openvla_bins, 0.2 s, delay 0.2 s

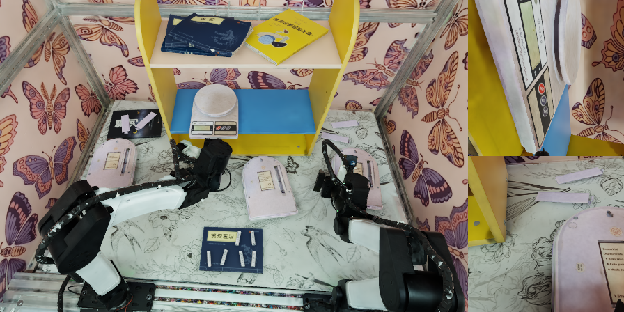R 324 60 883, 13 -49 86, 99 15 -7, 94. L -45 -44 829, 9 -59 81, 12 -80 -59, 0. Camera 848, -1 -57 -82

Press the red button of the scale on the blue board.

128 128 128 128 128 128 255 126 123 133 106 127 130 0
